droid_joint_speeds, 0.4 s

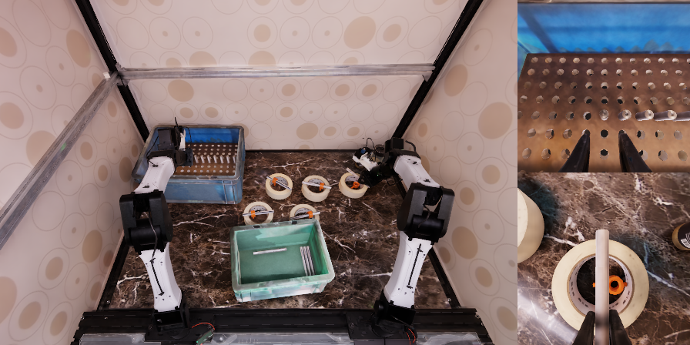R joints -13 128 108 -51 -20 -45, 508 -366 78, 37 25 -89, 57 -82 0, 11. L joints 7 119 101 -26 6 5, 571 358 158, 72 -1 -70, -1 -100 0, 29. Camera -126 66 886, 64 0 -77, -1 -100 0

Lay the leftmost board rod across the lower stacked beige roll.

[0.00, 0.04, -0.07, 0.12, 0.00, 0.01, 0.92, 0.00, 0.00, 0.00, 0.00, 0.00, 0.00, 0.77]
